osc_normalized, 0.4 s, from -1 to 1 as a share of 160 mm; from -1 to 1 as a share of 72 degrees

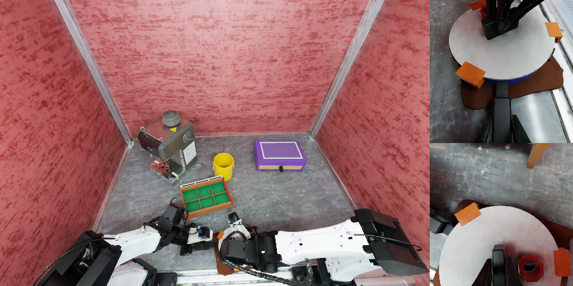R 109 -16 63, 47 19 -86, 42 -91 3, 12. L 119 100 28, -8 -78 -62, -99 10 0, 18. Camera -99 62 803, 70 -1 -71, -4 -100 -2

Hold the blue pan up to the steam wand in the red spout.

[0.003, -0.032, 0.002, -0.001, -0.005, -0.243, 1.00, 0.002, 0.000, 0.000, 0.001, 0.001, 0.002, 1.00]
